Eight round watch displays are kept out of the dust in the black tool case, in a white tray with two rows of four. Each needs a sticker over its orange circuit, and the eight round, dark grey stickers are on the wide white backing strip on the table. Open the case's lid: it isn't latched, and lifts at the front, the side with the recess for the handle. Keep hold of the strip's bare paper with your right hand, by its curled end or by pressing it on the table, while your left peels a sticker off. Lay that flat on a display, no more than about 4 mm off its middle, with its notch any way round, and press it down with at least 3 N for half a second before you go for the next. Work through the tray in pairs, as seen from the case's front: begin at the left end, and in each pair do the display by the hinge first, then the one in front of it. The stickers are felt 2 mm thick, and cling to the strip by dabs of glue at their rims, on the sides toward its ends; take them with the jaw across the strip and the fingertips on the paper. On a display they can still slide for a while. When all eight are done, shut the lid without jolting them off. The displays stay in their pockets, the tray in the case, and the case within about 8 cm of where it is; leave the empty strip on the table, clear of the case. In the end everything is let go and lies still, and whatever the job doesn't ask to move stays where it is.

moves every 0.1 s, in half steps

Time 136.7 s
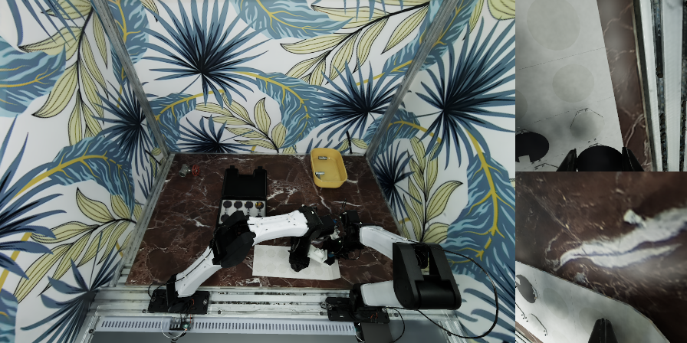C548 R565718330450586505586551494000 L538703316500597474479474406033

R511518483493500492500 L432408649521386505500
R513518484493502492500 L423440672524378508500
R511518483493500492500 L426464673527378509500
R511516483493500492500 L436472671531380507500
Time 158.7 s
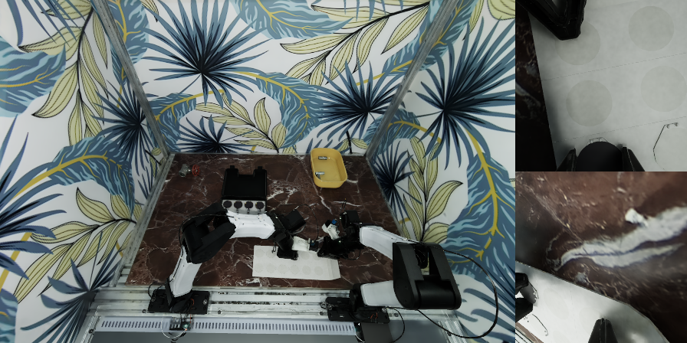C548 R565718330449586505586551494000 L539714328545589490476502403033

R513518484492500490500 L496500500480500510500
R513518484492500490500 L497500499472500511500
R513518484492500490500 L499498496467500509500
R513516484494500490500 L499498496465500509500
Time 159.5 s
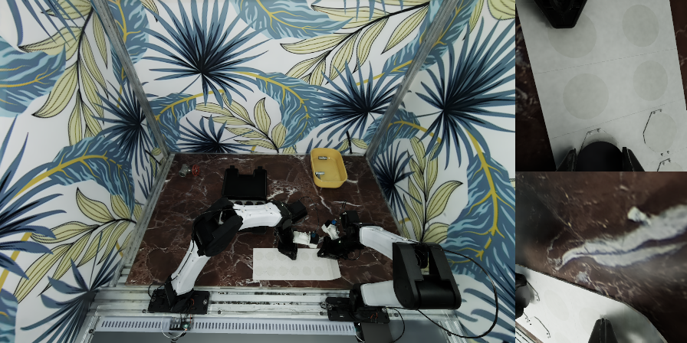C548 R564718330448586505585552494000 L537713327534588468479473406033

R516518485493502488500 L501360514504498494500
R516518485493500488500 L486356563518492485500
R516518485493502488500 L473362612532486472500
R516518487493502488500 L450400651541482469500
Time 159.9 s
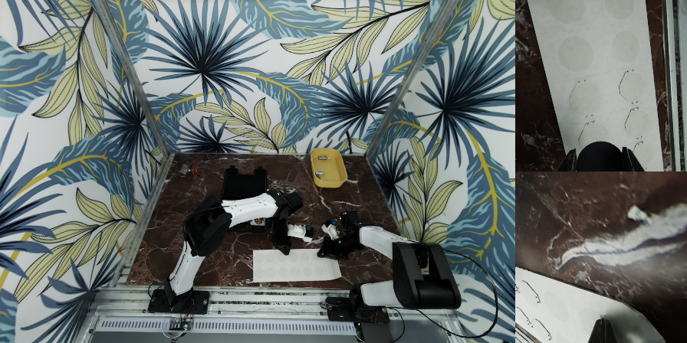C548 R564718330448586505585552494000 L528701331529590467486470406033

R516518487493502488500 L435438667544484470500
R516518487493502488500 L432464666547488473500
R516516487493502488500 L440468670551492471500
R516516487493502488500 L452472669556496467500
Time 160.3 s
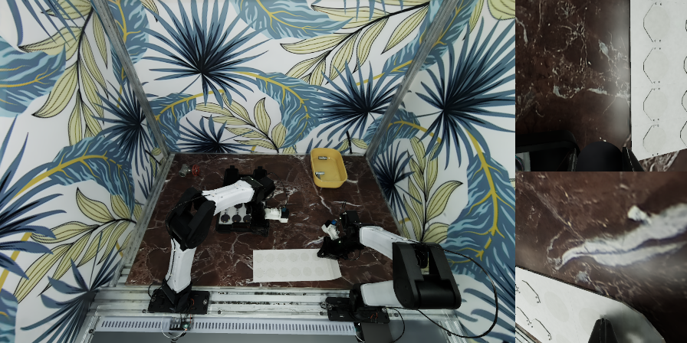C548 R564718330448586505585552494000 L508703349531592476498476403033

R516518487493502488500 L461476670559496468500
R516518487493502488500 L492488634555502470500
R516516487493502488500 L521498603549506472500
R516518487493502488500 L542486580544508474500
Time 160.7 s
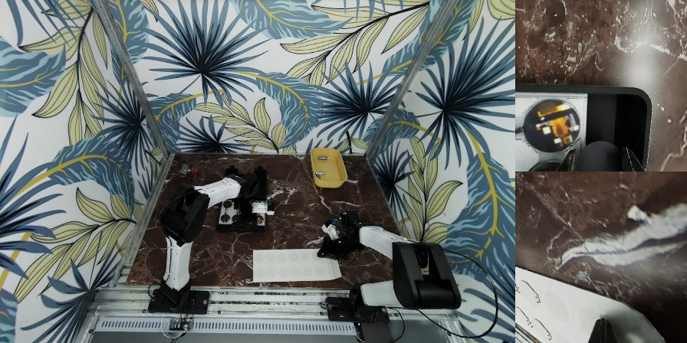C548 R564718330448586505585552494000 L499709359535593485501483401033

R516518487493502488500 L548472574542508475500
R516518487493502488500 L544464573538504477500
R516518487493502488500 L542462569535504480500
R516518487493502488500 L541458568535504480500
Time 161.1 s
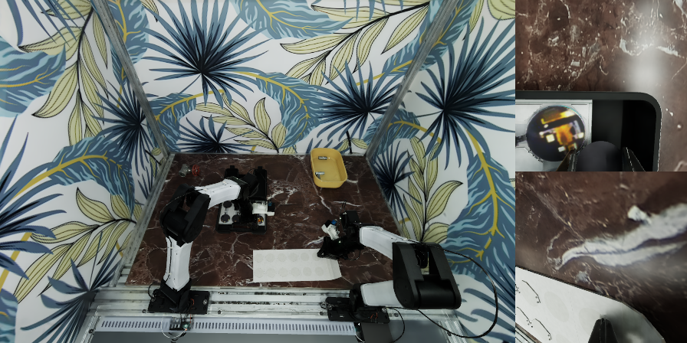C548 R564718330448586505585552494000 L500710360536592487499486401033

R516518487493502488500 L541458568533504481500
R516518487493502488500 L540458564531504481500
R516518487493502488500 L535460557528502483500
R516518487493502488500 L528468545522500485500
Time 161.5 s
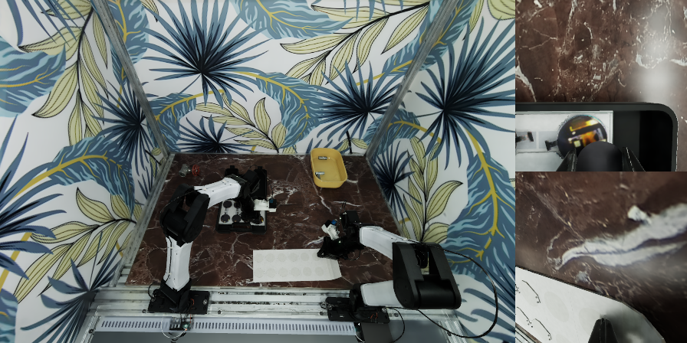C548 R564718330448586505585552494000 L502708364539592492497493400033

R516518487493502488500 L518478529515500490500
R516518487493502488500 L512482519510500494500
R516516487493502488500 L507486512507500495500
R516518487493502488500 L504492505
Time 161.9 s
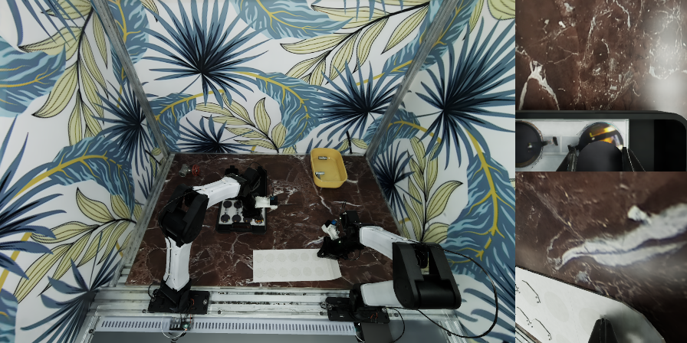C548 R564718330448586505585552494000 L505705367543590499497500400033

R516518487493502488500
R516516487493502488500
R516518487493502488500 L499504496
R516518487493502488500 L498504494
R516518487493502488500 L496504495
R516518487493502488500 L499504496
R516518487493502488500 L497504497
R516518487493502488500 L497504497
R516518487493502488500 L499504496
R516518487493502488500 L499504496
R516518487493502488500 L499514496
R516518487493502488500 L500522496
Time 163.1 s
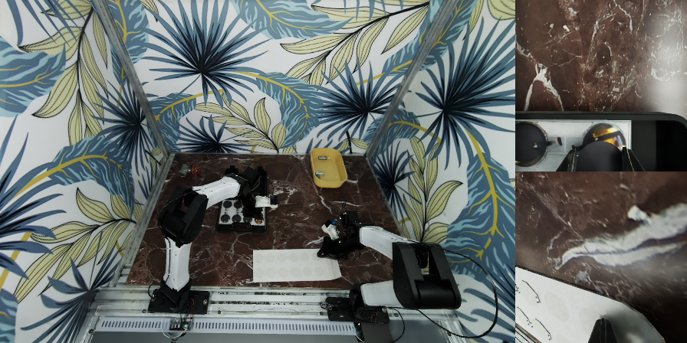C548 R564718330448586505585552494000 L505705368544590499497501400033

R516518487493502488500 L502528495
R516518487493502488500 L502528495
R516518487493502488500 L503530497
R516518487493502488500 L503532497
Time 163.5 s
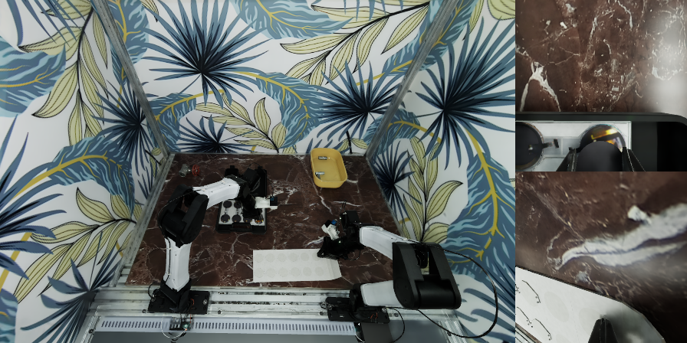C548 R564718330448586505585552494000 L505706367544590500497501400033

R516518487493502488500 L503536497
R516518487493502488500 L503534497
R516518487493502488500 L503534497
R516518487493502488500 L503534497
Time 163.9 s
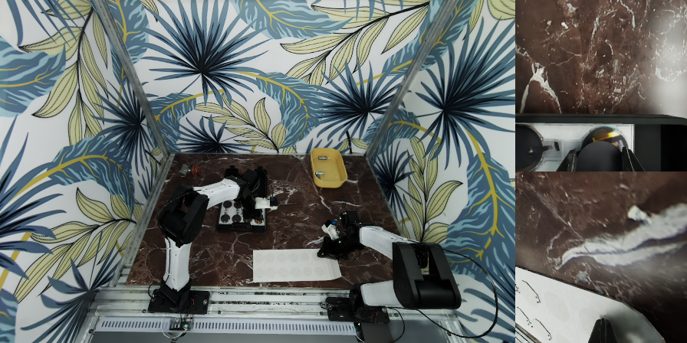C548 R564718330448586505585552494000 L505707368545589501497502400033

R516518487493502488500 L500536496
R516518487493502488500 L500534494495500504500
R516516487493502488500 L500530494495500504500
R516518487493502488500 L500530494495500504500
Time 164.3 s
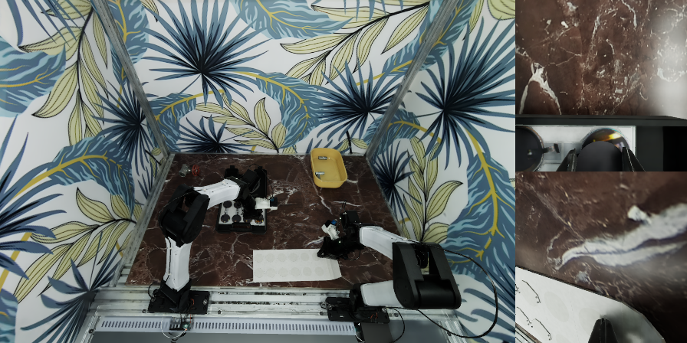C548 R564718330448586505585552494000 L505708368545589501497502400033

R516518487493502488500 L500530494495500504500
R516518487493502488500 L500526494
R516518487493502488500 L499516496
R516518487493502488500 L500504500
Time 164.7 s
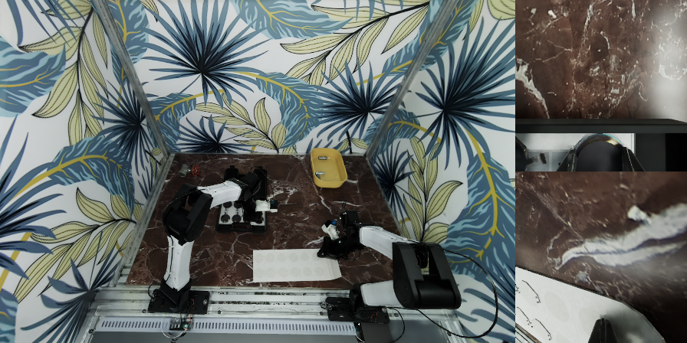C548 R564718330448586505585552494000 L505712367543590498496500400033

R516516487493502488500
R516518487493502488500
R516518487493502488500
R516516487493502488500
R516518487493502488500
R516518487493502488500 L499498498500500500517
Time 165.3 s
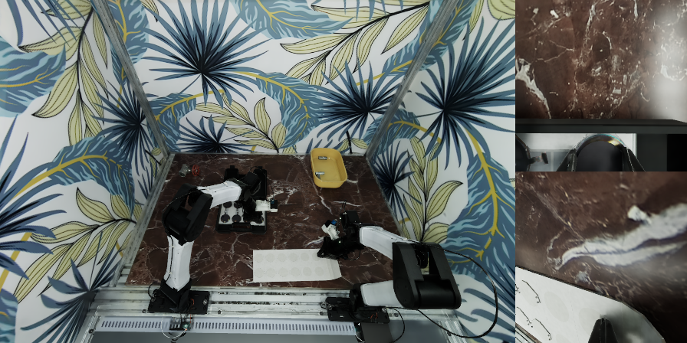C548 R564718330448586505585552494000 L505712367543590499497500400033

R516518487493502488500 L500498500500500500517
R516518487493502488500 L500500500500500500511
R516518487493502488500
R516518487493502488500
R516518487493502488500
R516518487493502488500 L499488498
R516516487493502488500 L499478498
R516518487493502488500 L500472500504500509500
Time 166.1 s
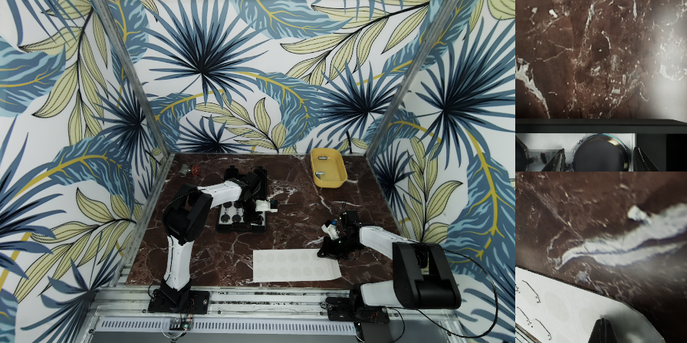C548 R564718330448586505585552494000 L505712367543590499497500400049

R516518487493502488500 L500466504509498518500
R516518487493502488500 L502464523516498524500
R516516487493502488500 L500470539517498528500
R516518487493502488500 L494482545518496529500
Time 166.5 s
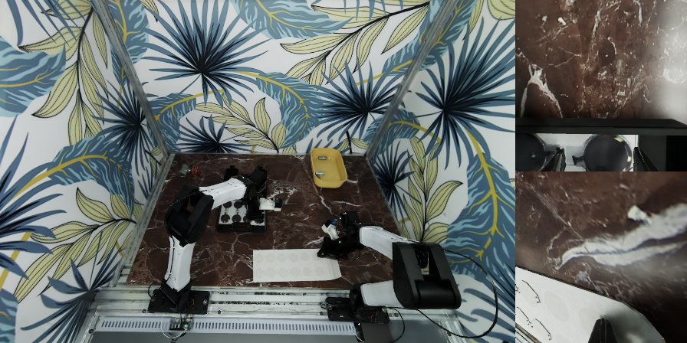C548 R564718330448586505585552494000 L507707369533594505496507400049

R516518487493502488500 L488504541515496533500
R516518487493502488500 L485520521506496528500
R516516487493502488500 L487522510503498518500
R516518487493502488500 L488514507502498510500
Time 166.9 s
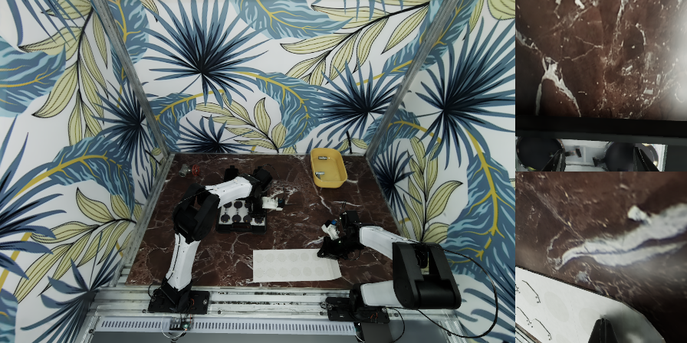C548 R564718330448586505585552494000 L506710372522597509496510401049

R516518487493502488500 L492508507
R516518487493502488500 L493512505
R516518487493502488500 L494518500
R516518487493502488500 L490528495
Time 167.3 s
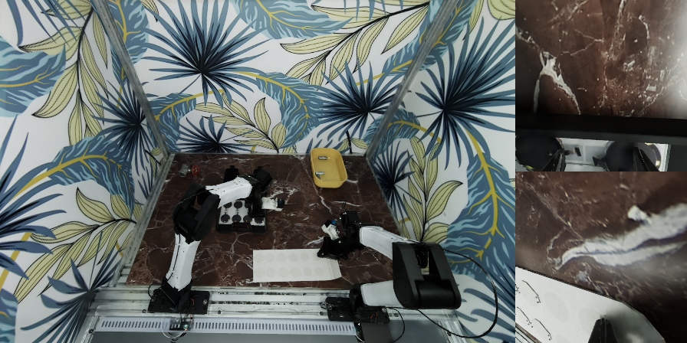C548 R564718330448586505585552494000 L506711372521597510496511401049

R516518487493502488500 L486534491
R516518487493502488500 L486532491
R516518487493502488500 L486532492
R516518487493502488500 L486532492495498504500
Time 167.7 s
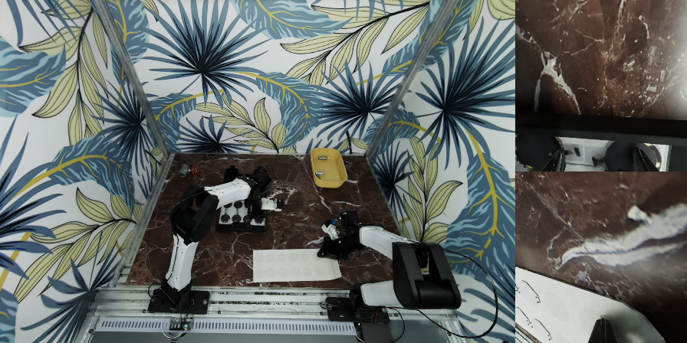C548 R564718330448586505585552494000 L505711372523597512496513401049

R516516487493502488500 L486532492493498505500
R516516487493502488500 L486532492493498505500
R516518487493502488500 L486532492493498505500
R516518487493502488500 L486532491493498505500
R516516487493502488500 L486532491493498505500
R516518487493502488500 L486532492493498505500
R516518487493502488500 L486532491493500505500
R516518487493502488500 L486532491493500505500
R516518487493502488500 L486532491493500505500
R516518487493502488500 L487532490493500505500
R516518487493502488500 L487532490493500505500
R516516487493502488500 L487532490493500505500
R516518487493502488500 L486532491493498505500
R516518487493502488500 L486532491493498505500
R510508494493502488500 L492514497493500505500
R504498499493502488500 L500496500493500505500
R504466499499498486500 L500476500495494504500
R503434501502496484500 L503456501496490501500
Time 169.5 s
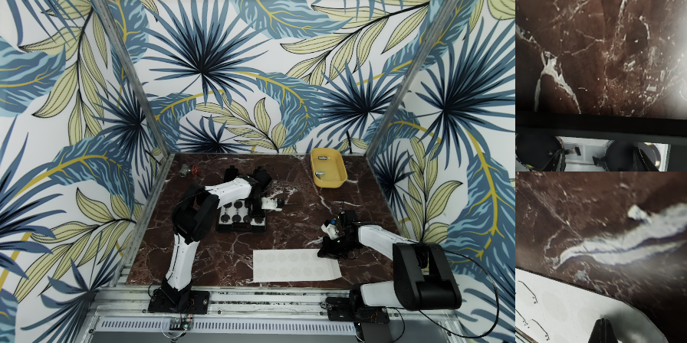C548 R565718330452587503587548494000 L506711372522597511497512401049

R478404504522482474500 L494418517500470496500
R451384511539466468500 L487384537505452490500
R414418506553452455500 L460394580511424483500
R399456512563450447500 L434416616515404477500
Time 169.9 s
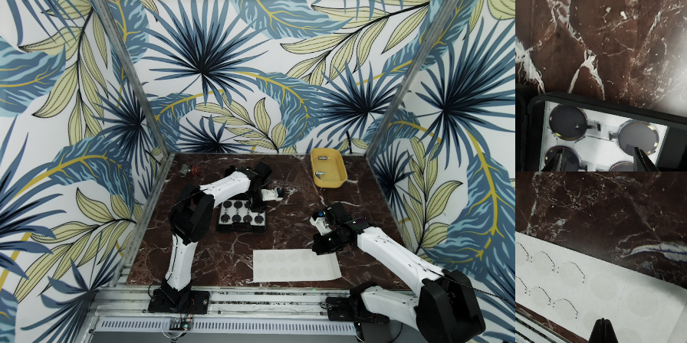C548 R553702329466593512591529529000 L504701378523596516520511403049

R391488519572450442500 L411450640517392476500
R388490544583454444500 L410470653518388476500
R379478564594454450500 L421474660521388472500
R367466571599450457500 L427480664521388472500
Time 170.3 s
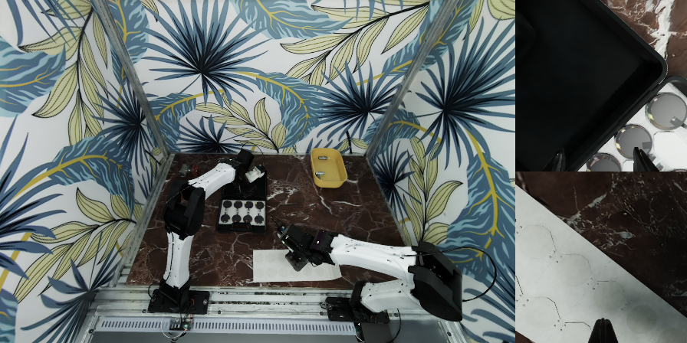C548 R536705326487595529577492563000 L491697396519593531564512424049

R360460570600444459500 L423488665521388472500
R353456564600440459500 L416488664521386472500
R349454559599436457500 L416490658520396475500
R346452552597432458500 L417494651520406479500
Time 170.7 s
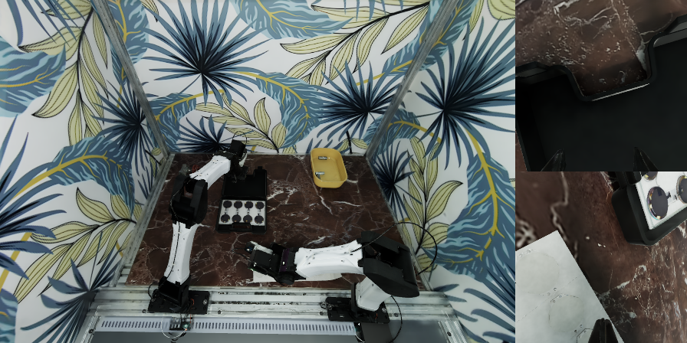C548 R515706331492577563542445572000 L479699419509589545595506468049

R348454557592434460500 L430500618514436486500
R351454565585438465500 L441508581508460493500
R382456572561460480500 L460506539502480499500
R413456573542478497500 L476498520503490501500
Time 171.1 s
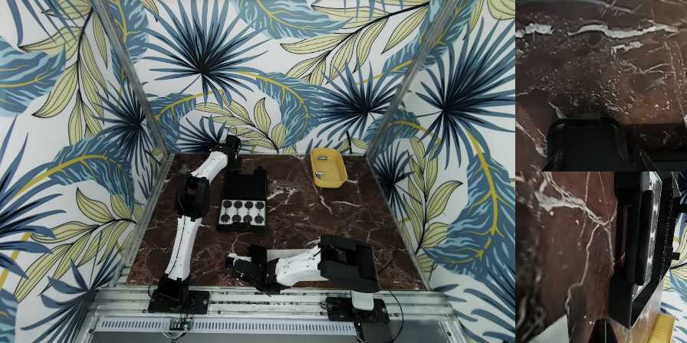C548 R495708337481553583498416553000 L471701435502586550600501494049

R439450554525492509500 L485492512503494501500
R461454539516498513500 L487490511503496501500
R471464518511500513500 L487490511503496503500
R475472512509500512500 L488490513505496502500
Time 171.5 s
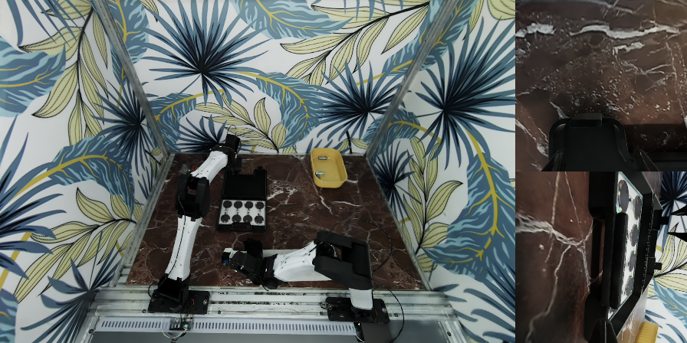C548 R491705342479548585496412548000 L471701435502587550600501495049

R478474511507502512500 L487494511
R480478510504502511500 L488498507
R483482507504502509500 L492498507
R489488504503502507500 L496498506
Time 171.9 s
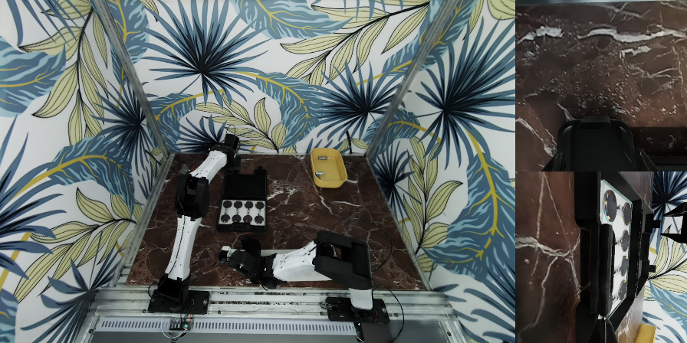C548 R489702343477545587500411546000 L469700435500586551600502496049

R496496501 L500498504
L501498504
L503498503
hold
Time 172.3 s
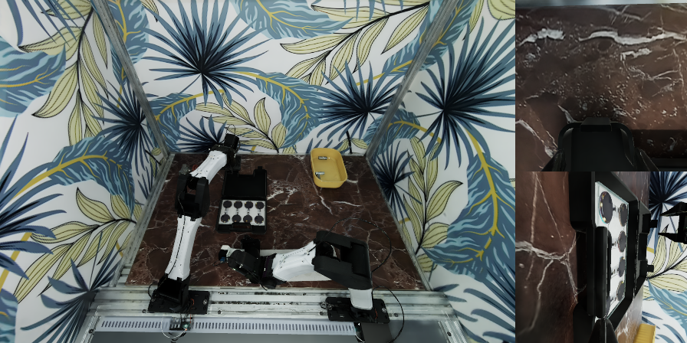C548 R489702343477544587501411545000 L469700436500586552600502496049

hold
hold
hold
hold
R500506504500500500540 L497504499497500499540
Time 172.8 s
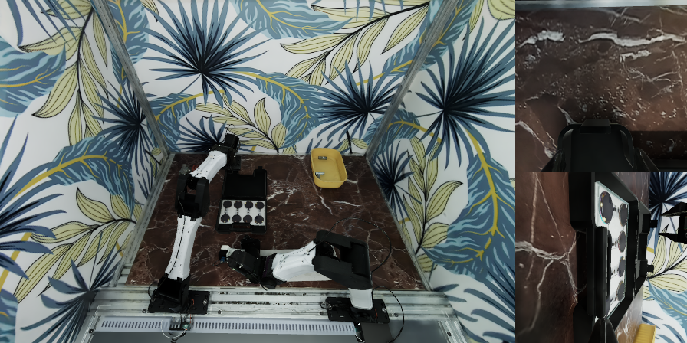C548 R489702343477544587501411545007 L469700436500585552600502497058

R498510511500500500540 L496506500496500500540
R496514517500500500533 L497512503496500500522
R493514520500500500509 L495518504
R492512523500498500505 L496524501492500501500
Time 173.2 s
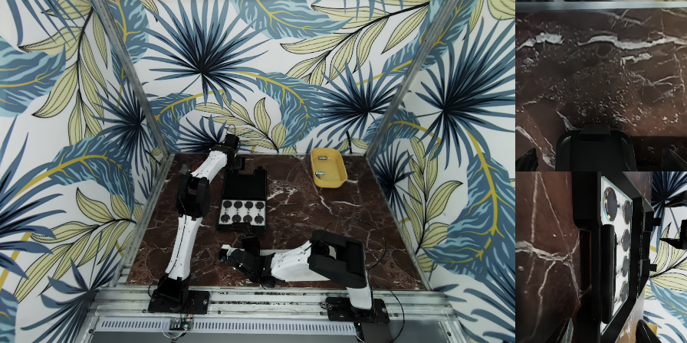C548 R489705345479544587501411545047 L469701438500585552600502497089

R487510522 L496526501491500499500
R485508523 L497530503491502499500
R483510522 L496534500489502500500
R481510523498494501500 L497536499489502500500
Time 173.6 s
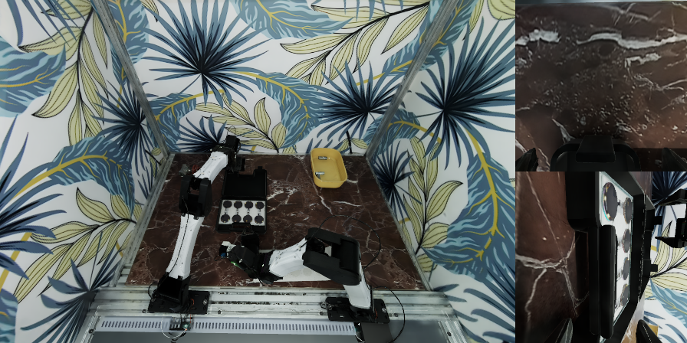C548 R488707349480543588502410544048 L469706440499586550600502497089

R481512523496494501500 L499536496487502499500
R481512523496494501500 L501532491487502499500
R483512524498494501500 L499530487489502498500
R485510521498494501500 L498526484489502498500
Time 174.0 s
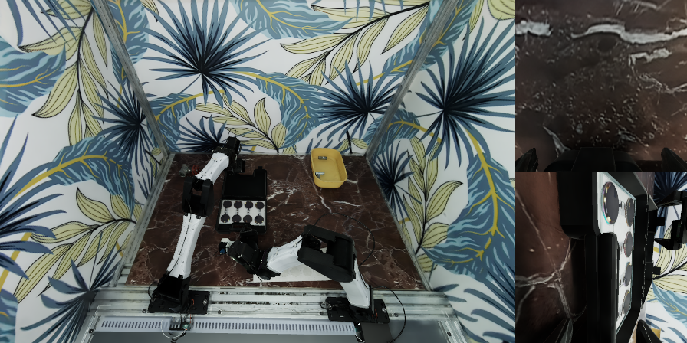C548 R487709353480543588502411545048 L469710440499588548600503497089

R484510519498494501500 L496524484491502499500
R485504512498494501500 L496524484491502499500
R485502506498492501500 L498524484491502499500
R487500501498492501500 L499518487493502498500
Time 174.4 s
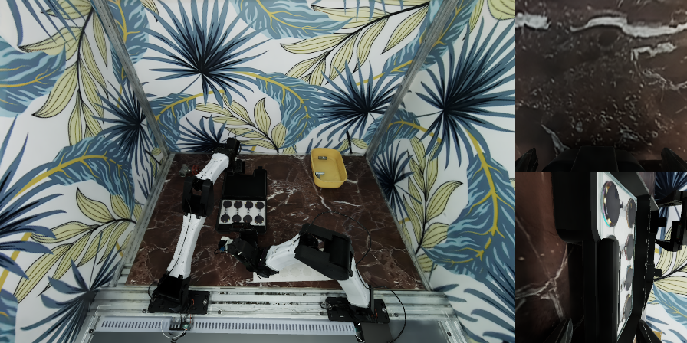C548 R487709354480543588502410545048 L469711440499588547600503497089

R489502500498494501500 L498514490493502498500
R491502499498494501500 L498514490493502498500
R492502501 L498514490493502498500
R494502500 L498512490493502498500
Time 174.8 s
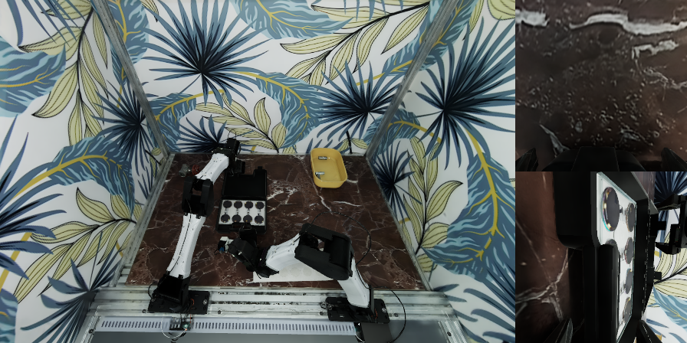C548 R486709354478543587502411545048 L469712439500589546600502497089

R496502500 L499508492
L500506494
L500502496
hold
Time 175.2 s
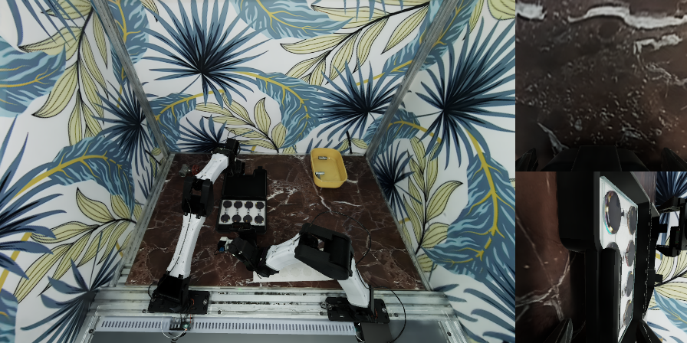C548 R485710354477544587501411545048 L469713439501590544600501497089

hold
hold
hold
hold
R500500500500502500495 L501502497500500500495
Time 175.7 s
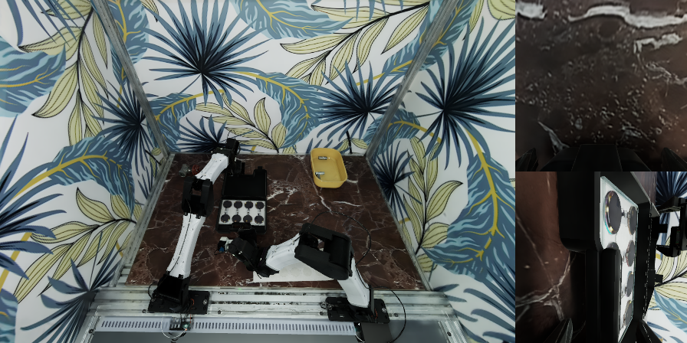C548 R485710354477544587501411545047 L469713439501590544600501497089

R500500500500502500495 L501502497500500500495
R500500500500500500494 L499502498501500502494
R502500499500500500494 L499504498499500503494
R504500499499500498494 L499502498499500503494
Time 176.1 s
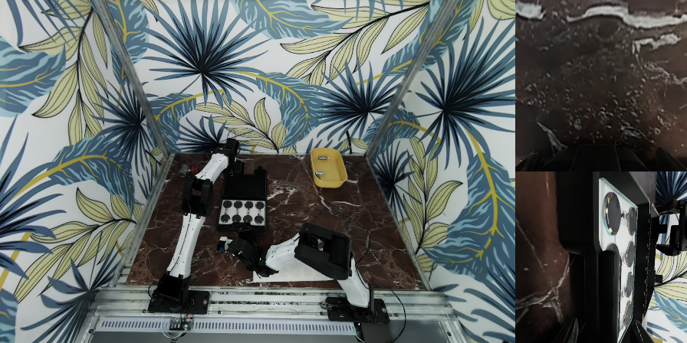C548 R485709354477544587501411545038 L469713439501590544600501496080

R502500499500500500494 L499502498499500503494
R502500499500500500494 L499492498501500502494
R502500499499500498494 L499482498503500501494
R502500499500500500494 L499456498504500500494
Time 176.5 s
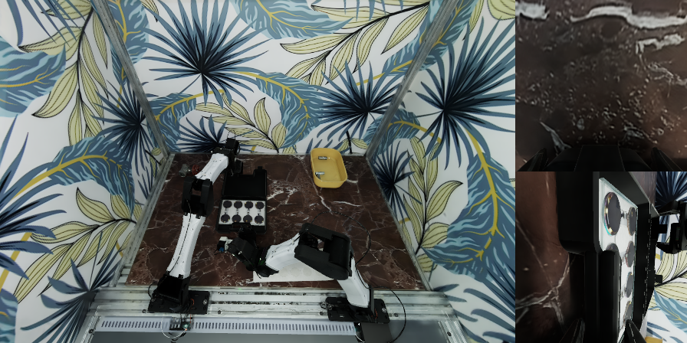C548 R485709354477544587501411545031 L468713439500590544600501497074

R502500499500500500494 L499434496506500500494
R502500499500500500494 L499406487508500499495
R503500501500502500494 L500376483511500500507
R503498501500502500494 L500376485511500500500
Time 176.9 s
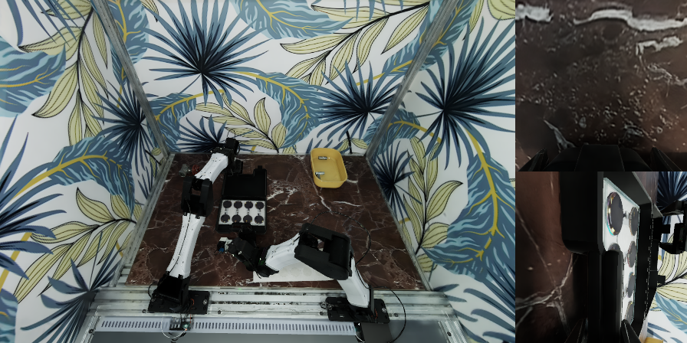C548 R485710354477544586500411546025 L468710439500589545600502498074

R503498501500502500495 L500358472511500500500
R503498501500502500495 L502350461510502498500
R503498501500502500507 L502368461508502499500
L501368448506502500500
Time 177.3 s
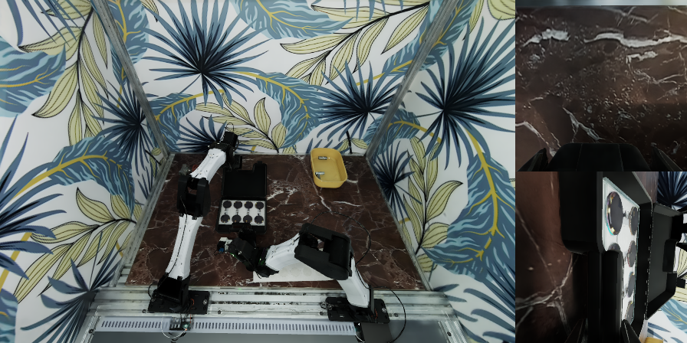C548 R485710354477544586501411546025 L468698437500587549600501498074

L502374439
L502398445
L503398432496502501500
L504400421494502500500
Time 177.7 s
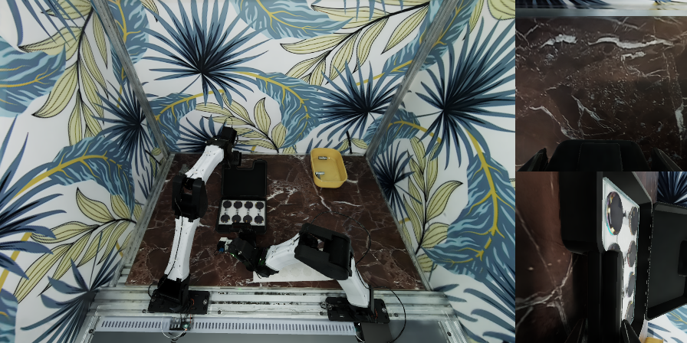C548 R485710354477544586501411546025 L468688433500586551600501498074

L502414428494502500500
L502414413492502501500
L503416402490502502500
L503430415490502502500
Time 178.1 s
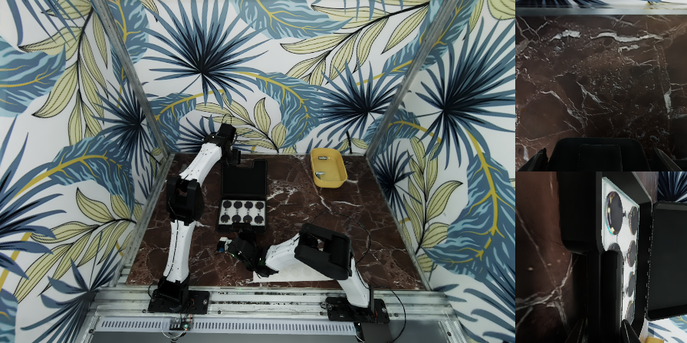C548 R485710354477545586501411546025 L467681427500586551600501498075

L503434402486502501500
L502440394483502500500
L502450407486502501500
L503454392481502501500
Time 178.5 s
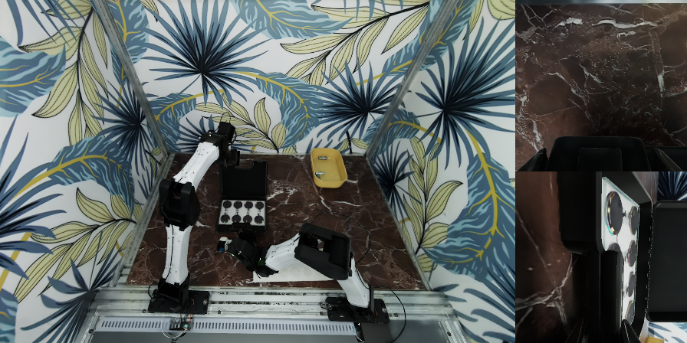C548 R485710354477545586501411546025 L467674419500587549600501498074

L502460383477502501500
L503468398479502502500
L502476385475502501500
L501482377470502501500
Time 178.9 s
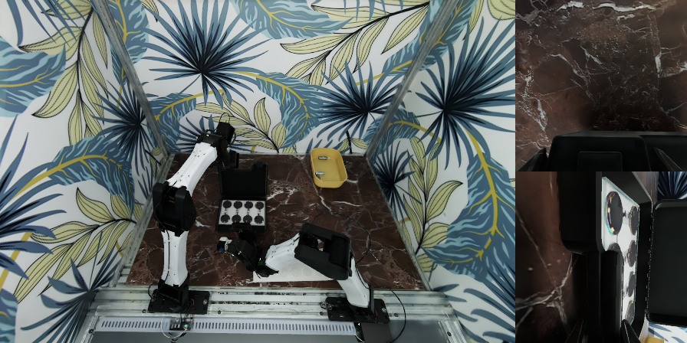C548 R485710354477545586501411546025 L467670409500589545600501498074

L502488390473502502500
L502496379467502502500
L501504371464502501500
L502508385468502502500
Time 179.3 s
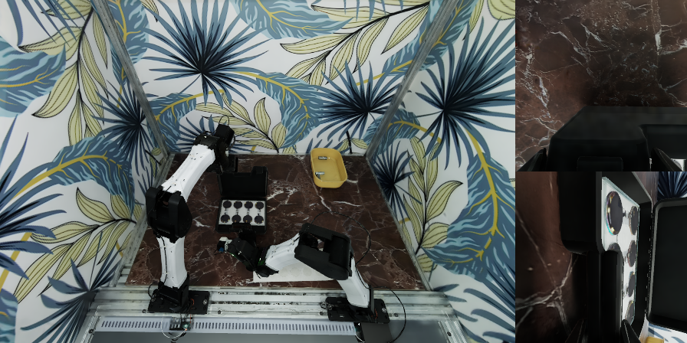C548 R485710354477545586501411546025 L467668399500592540600501498074

L501518375465502503500
L500528369462502502500
L500528386465502503500
L500540380462502502500
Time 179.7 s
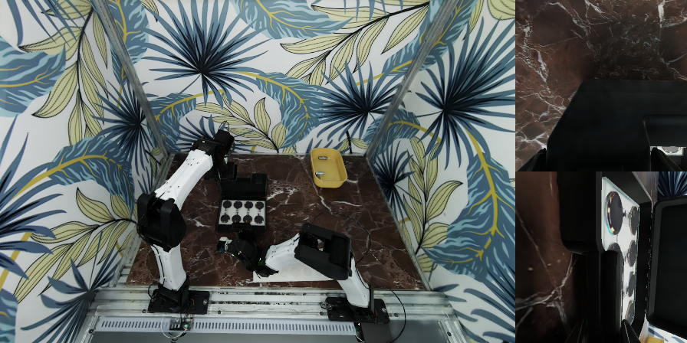C548 R485710354477545586501411546025 L466668389499594535600501498074

L499552378460502503500
L500548390463502504500
L501560392462502502500
L501570392465502503500
